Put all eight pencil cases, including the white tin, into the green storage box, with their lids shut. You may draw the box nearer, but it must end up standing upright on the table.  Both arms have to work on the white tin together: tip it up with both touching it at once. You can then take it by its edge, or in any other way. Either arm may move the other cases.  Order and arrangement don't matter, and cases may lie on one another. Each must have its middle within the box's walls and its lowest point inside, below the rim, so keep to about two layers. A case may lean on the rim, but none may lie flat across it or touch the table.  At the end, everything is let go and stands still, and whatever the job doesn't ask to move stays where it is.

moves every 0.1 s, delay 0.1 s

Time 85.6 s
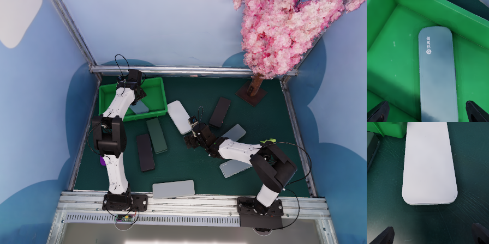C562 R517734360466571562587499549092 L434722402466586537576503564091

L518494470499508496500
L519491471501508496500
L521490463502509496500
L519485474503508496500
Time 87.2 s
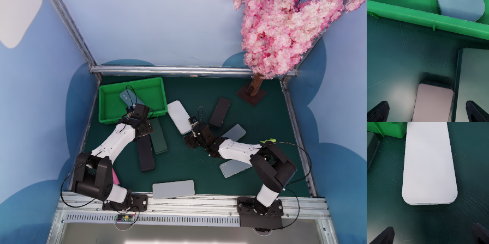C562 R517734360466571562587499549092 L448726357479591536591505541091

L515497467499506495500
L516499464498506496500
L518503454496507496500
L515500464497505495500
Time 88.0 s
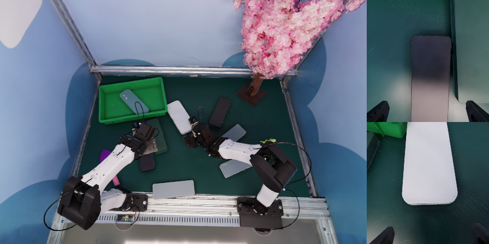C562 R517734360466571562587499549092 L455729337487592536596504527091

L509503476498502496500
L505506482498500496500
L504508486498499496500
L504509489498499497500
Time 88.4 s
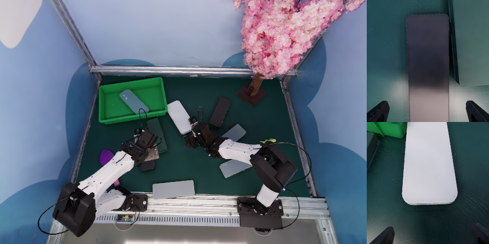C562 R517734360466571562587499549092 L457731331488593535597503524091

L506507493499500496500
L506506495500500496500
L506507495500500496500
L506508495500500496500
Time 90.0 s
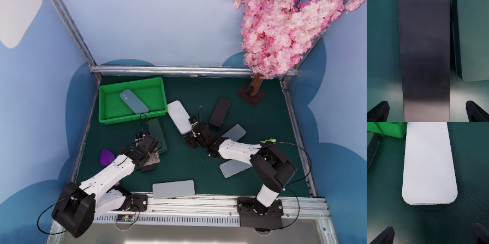C562 R517734360466571562587499549092 L458735328492594534597500523091

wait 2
L499505500
L499510500
L500515500
L501516503
L502516505
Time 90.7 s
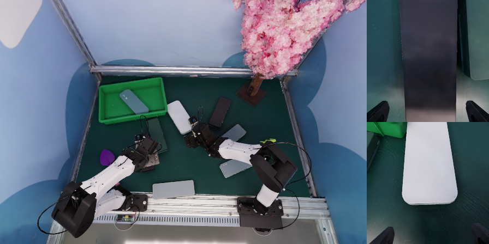C562 R517734360466571562587499549092 L457739327491594532597501523091

L503516507
L504515508
L504515508503499499500
L504509508503499499460
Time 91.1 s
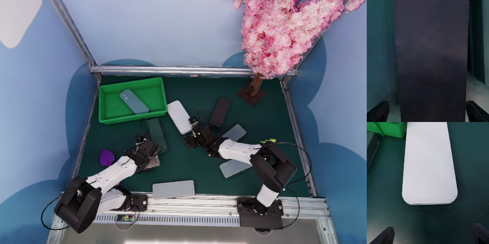C562 R517734360466571562587499549092 L457744326490594532597502523091

L504504507503499498460
L503500507503500499460
L503501506502500499460
L503501506502500499460
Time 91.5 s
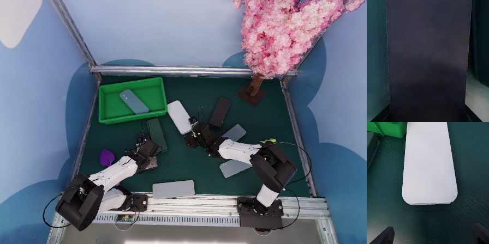C562 R517734360466571562587499549092 L457746326490594532597502524068

L503501506502500499460
L503491506
L503480506
L502459506
L502440508503500499490
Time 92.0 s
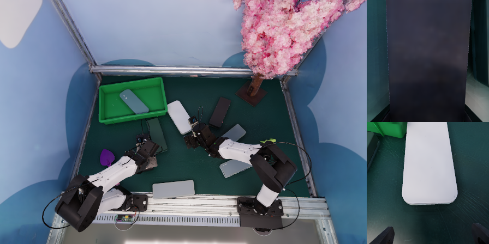C562 R517734360466571562587499549092 L457743326491594532597502524068

L492437518502499499490
L480444523499498501490
L470467527496498503490
L471483529496501504490
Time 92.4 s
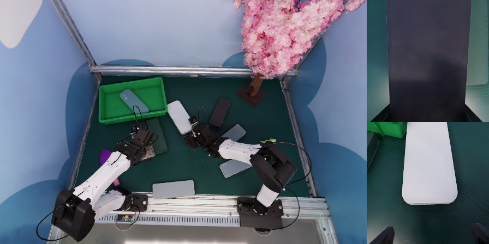C562 R517734360466571562587499549092 L455724334492593536596497529068

L475493531496503503490
L477494536499503502490
L478490543502503501490
L478488546504503501490
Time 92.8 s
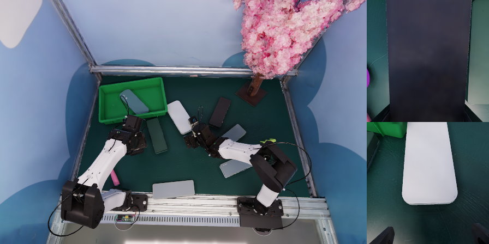C562 R517734360466571562587499549092 L446723342488595529595502532068

L477487549504503500490
L477487551505503500490
L476488551505502500490
L476489550505502501490
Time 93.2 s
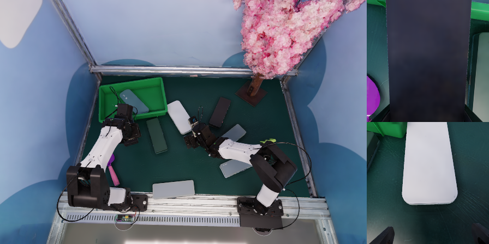C562 R517734360466571562587499549092 L438722353488595528594502534068

L475489550505501501490
L474489549505501501490
L473490549505501501490
L472490548504501501490
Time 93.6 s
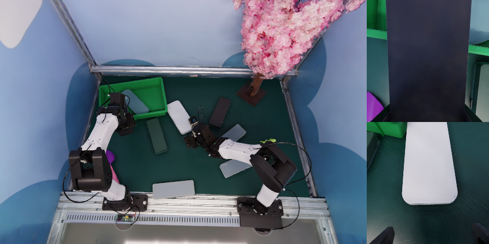C562 R517734360466571562587499549092 L431721366487595529593502536068

L472491547504500501490
L472492545
L472493543502500500490
L472494542501500500490
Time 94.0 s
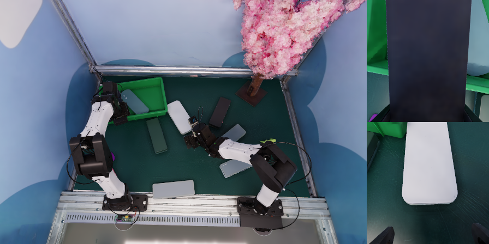C562 R517734360466571562587499549092 L422719380486594531592501538068

L473497540
L476501534500500501490
L480504528
L483504523500500500490
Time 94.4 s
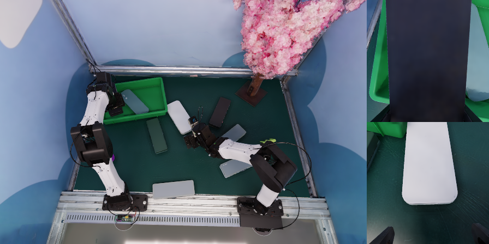C562 R517734360466571562587499549092 L415718392485594531592501540068

L486503519
L488505514
L491507511
L493509510
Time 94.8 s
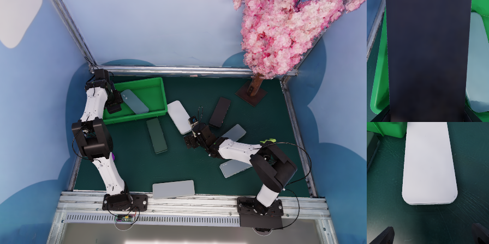C562 R517734360466571562587499549092 L412720395485594529591501541068

L493510511
L493511512
L492512513
L492512512
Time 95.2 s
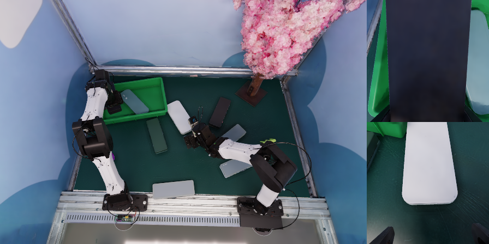C562 R517734360466571562587499549092 L412722396486595529591502541068

L493510511
L493508509
L494507509
L494507508
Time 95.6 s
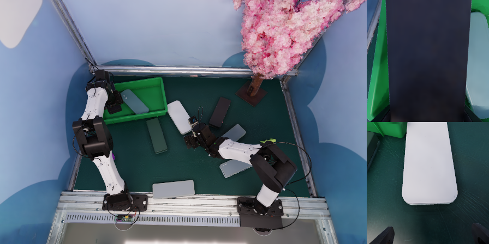C562 R517734360466571562587499549092 L412723397485594529591501541068

L494507508
L495506507
L497503505
L499499503
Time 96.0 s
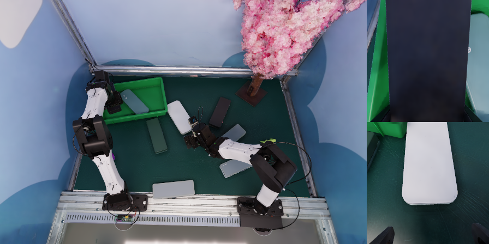C562 R517734360466571562587499549092 L410725398486594530592501540068

L500497502
L500498501
hold
hold
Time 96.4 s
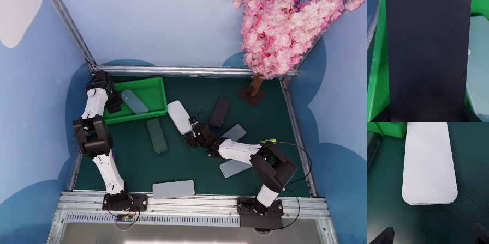C562 R517734360466571562587499549092 L410725399486594531592501540068

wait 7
L500506500
L499513501
L499520501501499501490
L499526500
L498528500
L498526502
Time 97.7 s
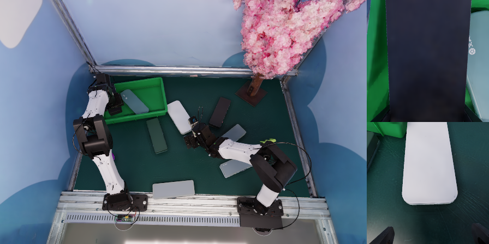C562 R517734360466571562587499549092 L410730398486594531592501540068

L497527503
L497530502502499500490
L497531501
L497530501
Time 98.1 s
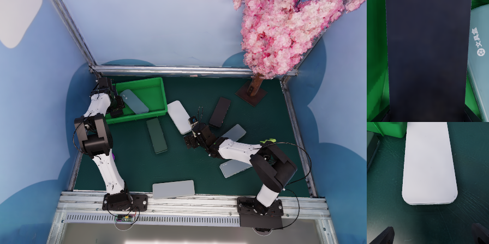C562 R517734360466571562587499549092 L410736398485594532592501540068

L496529503
L497528503
L498522502501500501514
L498515500501500501510
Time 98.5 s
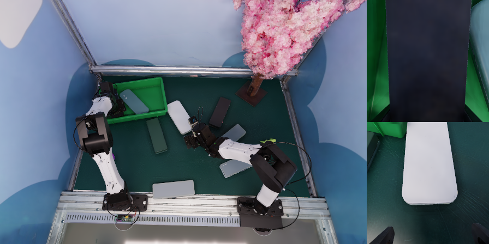C562 R517734360466571562587499549092 L410743399485593533592501540068

L499510499500500501508
L499510497
L499509496
L500509496
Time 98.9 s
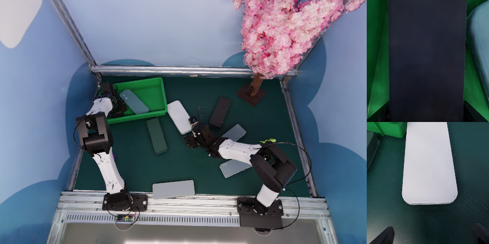C562 R517734360466571562587499549092 L409744400484592535592500540077

L500510495
L500496495
L501482495
L501460494
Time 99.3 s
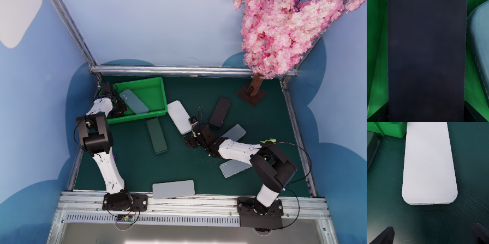C562 R517734360466571562587499549092 L409745400484592535592500540077

L501438495
L506419495
L506430494503500501500
L511428487503500501500
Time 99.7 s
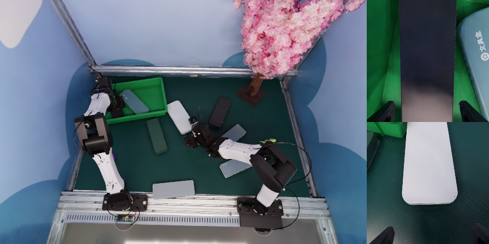C562 R517734360466571562587499549092 L409734400485593533592501540077

L522450479503500501500
L534464475503501501500
L543475472505501501500
L532480482505500501500
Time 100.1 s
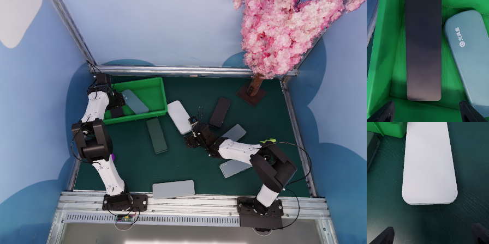C562 R517734360466571562587499549092 L415723394485593534593501538077

L527483487507498502507
L526486489509497503507
L531490481509498503505
L526485489509498503500
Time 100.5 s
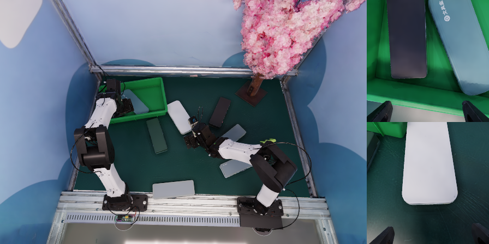C562 R517734360466571562587499549092 L425724386485593534593502536084

L526482492511498502508
L526483492512497503508
L532489484511498503500
L526486490510498502500
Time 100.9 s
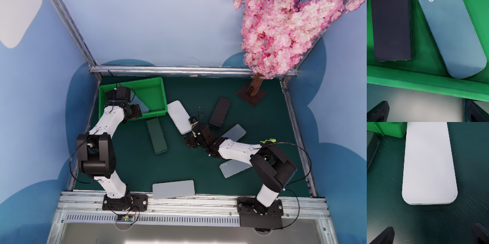C562 R517734360466571562587499549092 L435726380484591538594502534091

L525486491510497501500
L526486490511497501500
L531490483510497502500
L526488489509498501500
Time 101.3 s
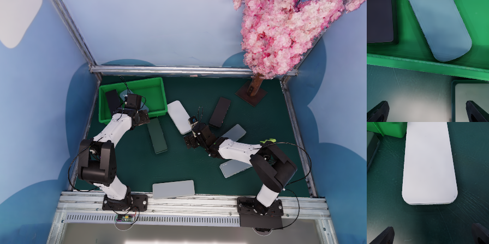C562 R517734360466571562587499549092 L445727374484590541595502532091

L525487490510497501500
L525489489511496501500
L530492482510496502500
L525489488509497501500
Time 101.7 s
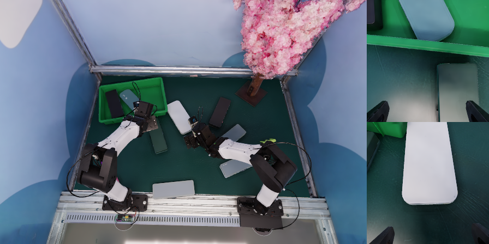C562 R517734360466571562587499549092 L455729368484588545595502530091

L521491491510496500500
L518493492510495500500
L519495489509495501500
L520494491509497500500
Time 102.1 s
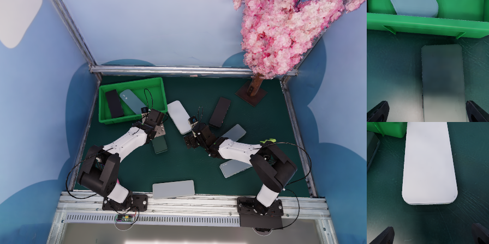C562 R517734360466571562587499549092 L463731362483586548596503529091

L514492495508496500500
L506495498507495500500
L503496500507495500500
L501499501506496500500
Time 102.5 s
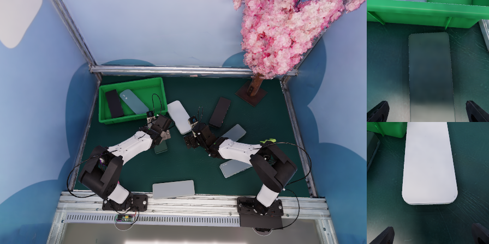C562 R517734360466571562587499549092 L468733360483584551596502529091

L501501500504497500500
L502502501504498500500
L502503501504498500500
L502504500503498501500
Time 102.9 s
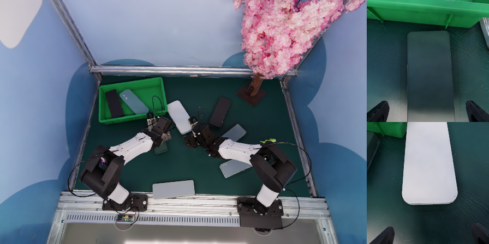C562 R517734360466571562587499549092 L468735359483583553595500530091

L502500501503498501500
L501497502503498501500
L500495501503498501500
L499495501503498501500
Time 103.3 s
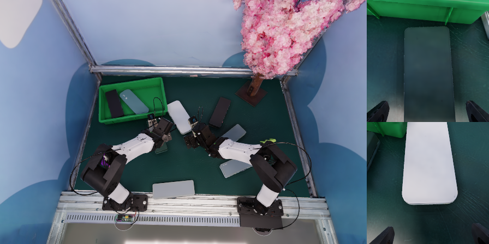C562 R517734360466571562587499549092 L469736359483583553595500530091

L499495501503498501500
L499495500503498501500
L499495500
L499496500
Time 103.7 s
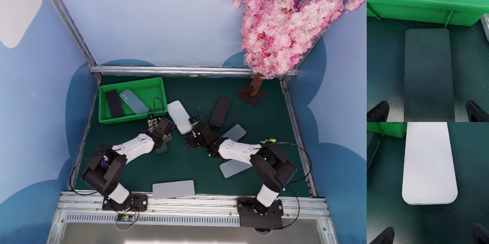C562 R517734360466571562587499549092 L469736359482582554595501531091

L499496500
L500497500
L501497500
L501497500
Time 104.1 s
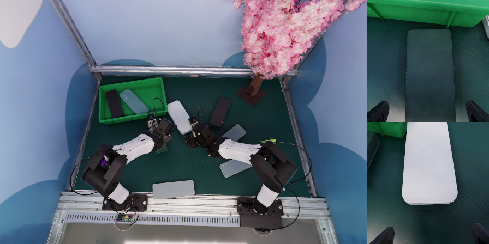C562 R517734360466571562587499549092 L469736359481582554595501532091

L501497500
L500498501
hold
hold
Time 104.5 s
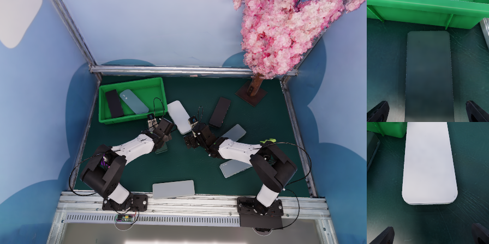C562 R517734360466571562587499549092 L469735359481581555595500532091

hold
L500506500
L501511501
L501517501
L501521502
L501524501
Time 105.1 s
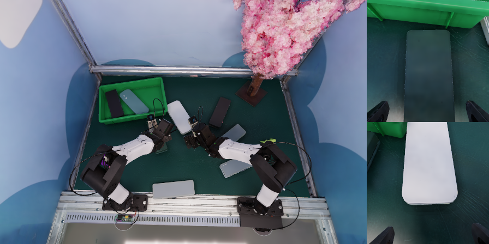C562 R517734360466571562587499549092 L469737359482581556595499532091

L501524502
L501523502
L502522503
L501517502499500500460
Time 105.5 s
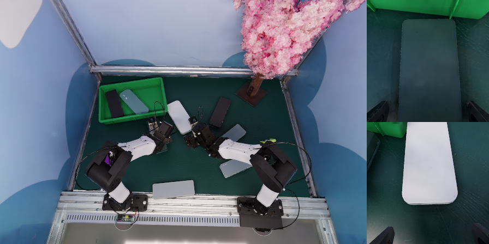C562 R517734360466571562587499549092 L469743359481581555595500532091

L501511502499500500460
L501507502499500500460
L501507501499500500460
L501507501499500500460
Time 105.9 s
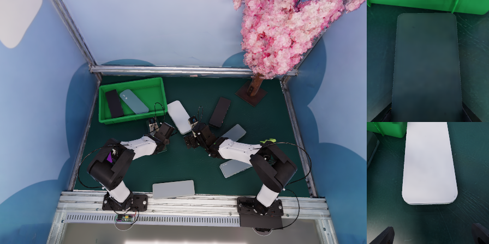C562 R517734360466571562587499549092 L469745359481581555595500532068

L501506501499500500460
R499505502 L501495501
R498511503 L501484500
R496516504 L500469499
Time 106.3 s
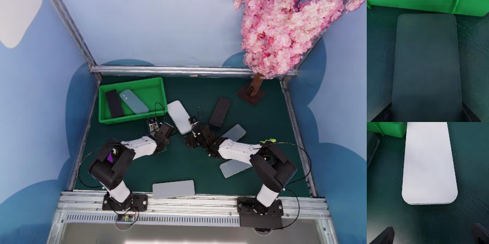C562 R517735360466571562587499549092 L469745360481581556595500532068

R496517505501499501500 L500455498
R495512505 L501448499
R494508507502499503500 L501445498
R494507508502499503500 L498449496
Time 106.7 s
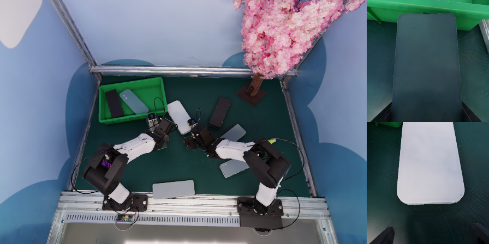C562 R516740360467572561587499549092 L470734361481581556595500532068

R494507509 L496453494497500500490
R493504510 L493456504497500500490
R491500512 L491459515
R490496514502499502500 L489464520498499500490
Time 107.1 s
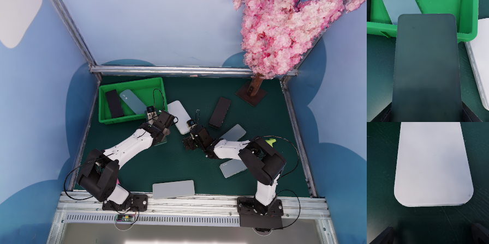C562 R515744361467573560587499549092 L470721363481581556594499533068

R491493514503500503500 L489478527497500501490
R494493511503500502500 L489492530495501502490
R497495508 L489498533495501502490
R498495507 L490497536497501501490
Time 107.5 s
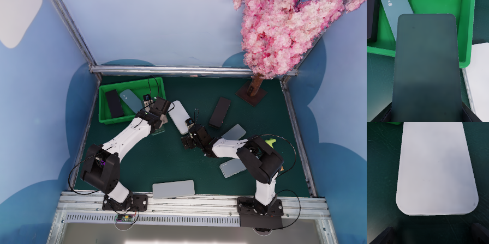C562 R514744362466572560587499550092 L467715374479581555593499536068

R498495507 L491492539
R498495507 L492490539499501500490
R498496507 L492491541
R498496506 L492492540499501500490
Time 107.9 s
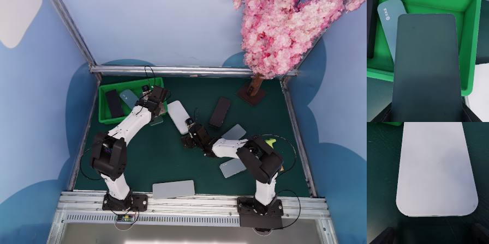C562 R513743363466572561587499550092 L464715388477581554592500538068

R499498504 L491494538
L490494538498500500490
L490493539
L491493538
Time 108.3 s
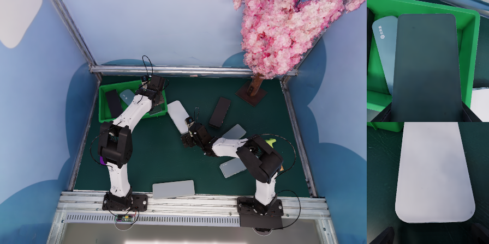C562 R513743364465571562587499549092 L461715402476581554592500540068

L492502529498501499490
L493509520
L494512514497501500490
L496510513
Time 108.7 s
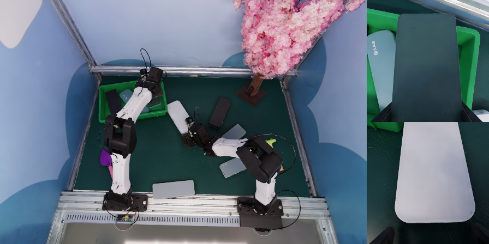C562 R513743364465571562587499549092 L459718412476581553591500541068

L497504512
L498501508
L499499506
L499500505
